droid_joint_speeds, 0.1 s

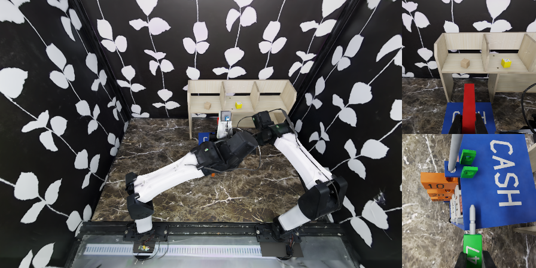R joints 19 90 89 -62 -27 -68, 327 -118 230, 24 56 -80, 97 -4 26, 17. L joints -71 102 118 -52 -69 -33, 290 -18 412, 97 5 -23, 5 -100 -2, 12. Camera -134 55 883, 64 0 -77, 1 -100 1

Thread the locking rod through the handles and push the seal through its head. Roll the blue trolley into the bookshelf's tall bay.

[0.00, 0.00, 0.00, 0.00, 0.00, 0.00, 0.97, -0.01, 0.06, 0.07, -0.08, -0.01, -0.02, 1.00]
